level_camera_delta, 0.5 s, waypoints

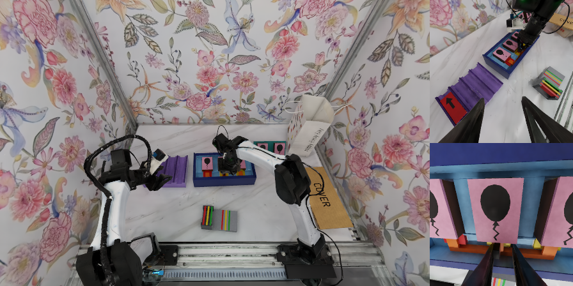R 55 809 485, -10 99 11, 99 10 5, 30. L -206 670 397, 57 63 52, 68 0 -74, 62. Camera 881, 0 77 64, 100 0 0

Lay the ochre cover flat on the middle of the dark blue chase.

R540441484504503482522 L500500500500500500501
